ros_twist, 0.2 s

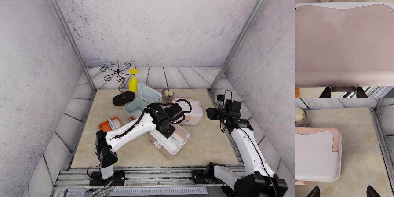R 329 -351 245, 76 -5 -65, -7 -100 0, 61. L 195 -34 248, 20 -21 -96, -74 -67 -1, 31. Camera -121 75 900, 65 -2 -76, -2 -100 1

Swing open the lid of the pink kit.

right_twist: {linear: {x: 0.000, y: 0.000, z: 0.000}, angular: {x: 0.00, y: 0.00, z: 0.00}}
right_gripper: {position: 0.062}
left_twist: {linear: {x: 0.000, y: 0.000, z: 0.000}, angular: {x: 0.00, y: 0.00, z: 0.00}}
left_gripper: {position: 0.028}
